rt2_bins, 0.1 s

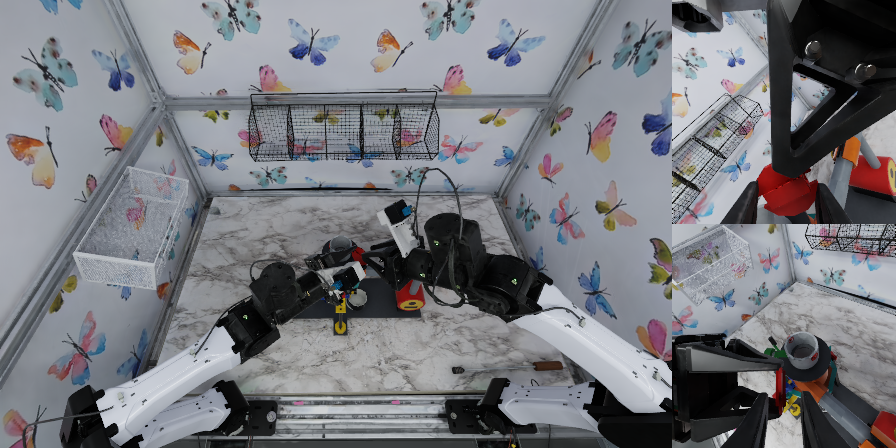R 230 -12 365, 53 71 -46, 69 -67 -25, 28. L 232 20 343, 59 -80 -3, -65 -46 -61, 41. Camera -114 60 881, 63 0 -77, -1 -100 0

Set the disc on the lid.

0 128 128 128 128 128 128 179 128 128 128 128 128 128 172
